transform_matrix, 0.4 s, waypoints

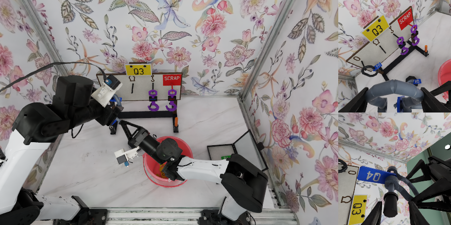R 244 99 363, 52 77 38, -54 -5 84, 38. L 283 138 438, 79 -28 -54, -52 -78 -35, 75. Camera -130 -55 880, 64 0 -77, 0 -100 1
right matrix: -0.666 -0.537 0.517 0.244 0.638 -0.051 0.769 0.099 -0.387 0.842 0.377 0.363; gripper: 0.038
left matrix: 0.324 -0.520 0.790 0.283 -0.560 -0.779 -0.283 0.138 0.762 -0.351 -0.544 0.438; gripper: 0.075

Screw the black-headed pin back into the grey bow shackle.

right matrix: -0.671 -0.526 0.522 0.247 0.632 -0.039 0.774 0.102 -0.387 0.849 0.359 0.356; gripper: 0.030
left matrix: 0.313 -0.529 0.789 0.284 -0.566 -0.771 -0.293 0.138 0.763 -0.355 -0.540 0.438; gripper: 0.033
